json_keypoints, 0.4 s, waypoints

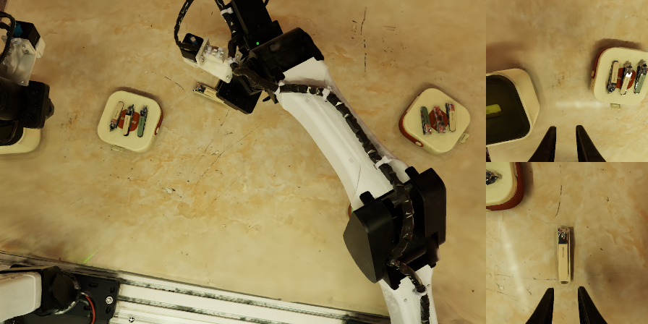R 408 68 71, 9 40 -91, 97 -26 -2, 23. L 299 360 139, 18 0 -98, 0 -100 0, 19. Camera 150 0 767, 18 3 -98, 16 -99 0
{"right": {"points": [397.1, 20.0, 180.8, 386.8, 73.5, 71.7, 428.7, 62.2, 70.8]}, "left": {"points": [276.5, 359.6, 257.0, 298.6, 340.3, 139.0, 298.6, 379.2, 139.1]}}

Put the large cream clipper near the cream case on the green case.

{"right": {"points": [396.7, 25.4, 173.4, 388.3, 77.1, 63.3, 429.6, 65.6, 63.1]}, "left": {"points": [275.7, 359.8, 256.5, 297.8, 340.3, 138.5, 297.9, 379.8, 138.6]}}
